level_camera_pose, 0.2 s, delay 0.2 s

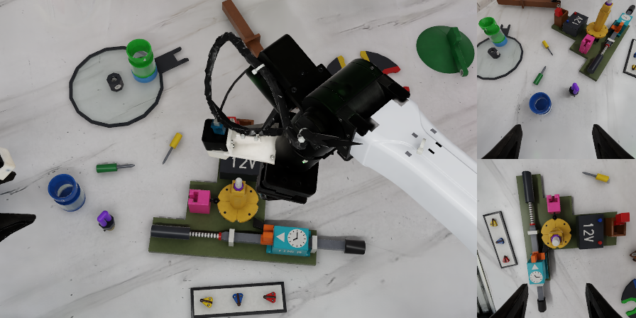R 53 671 277, -27 96 5, 15 -1 99, 58. L -303 688 245, 64 67 39, 52 0 -85, 69. Camera 853, 1 91 41, 100 -1 0
R513668319473596505515499599058 L424672311564567539552500415069

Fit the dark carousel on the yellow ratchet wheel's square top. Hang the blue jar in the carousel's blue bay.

R521651319469594513521493597058 L421679316561570537551501414069
